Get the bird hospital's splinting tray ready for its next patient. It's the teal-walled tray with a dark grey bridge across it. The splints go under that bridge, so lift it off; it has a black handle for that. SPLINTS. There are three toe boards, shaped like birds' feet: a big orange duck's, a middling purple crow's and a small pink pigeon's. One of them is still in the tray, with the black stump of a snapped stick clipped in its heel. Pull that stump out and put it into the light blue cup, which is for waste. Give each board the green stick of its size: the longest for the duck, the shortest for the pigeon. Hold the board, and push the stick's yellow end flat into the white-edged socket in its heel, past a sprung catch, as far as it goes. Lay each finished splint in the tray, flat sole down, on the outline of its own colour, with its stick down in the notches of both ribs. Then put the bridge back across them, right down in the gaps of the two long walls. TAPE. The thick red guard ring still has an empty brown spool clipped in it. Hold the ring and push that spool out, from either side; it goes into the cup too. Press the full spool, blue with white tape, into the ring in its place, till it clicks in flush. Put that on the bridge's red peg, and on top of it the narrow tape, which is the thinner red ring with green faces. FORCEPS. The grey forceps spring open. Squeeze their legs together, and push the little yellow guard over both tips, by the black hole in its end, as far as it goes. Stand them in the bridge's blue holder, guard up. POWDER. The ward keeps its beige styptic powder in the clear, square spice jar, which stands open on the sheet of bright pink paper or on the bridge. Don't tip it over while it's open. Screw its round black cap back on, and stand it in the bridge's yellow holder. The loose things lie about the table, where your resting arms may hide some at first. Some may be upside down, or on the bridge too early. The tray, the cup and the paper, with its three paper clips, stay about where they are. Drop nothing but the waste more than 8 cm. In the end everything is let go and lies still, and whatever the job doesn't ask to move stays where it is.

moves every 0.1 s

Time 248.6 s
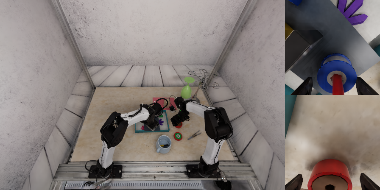C548 R575716369498600503586500551089 L519708358510598514573502432064

R502513490496500499500 L503466500502501496500
R502513490496500499500 L502470499502501496500
R503512490496500499500 L501471498502501496500
R503511490496500499500 L502470499502501496500
R503511490496500499500 L503470499502501496500
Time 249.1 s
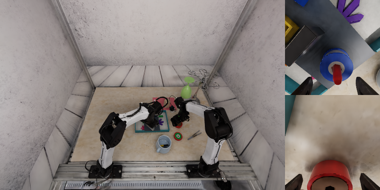C548 R575717369498600503586500551089 L518704357510599514573502432064

R502511490496500499500 L504472501503501496500
R502509492496500499500 L503475500503501496500
R501506495 L504477500503501496500
R501502498 L504478501502501496500
R500500499500500500460 L504479501502501495500
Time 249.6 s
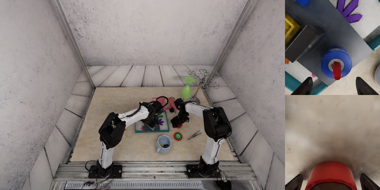C548 R576719367499600500586501551080 L518703357509599513573502432064

R500500499500500500460 L505478501503501495500
R500500499500500500460 L504481501503501496500
R500499500500500500460 L503487501502501497500
R500499500500500500460 L502495500
R500499500500500500460 L501502499
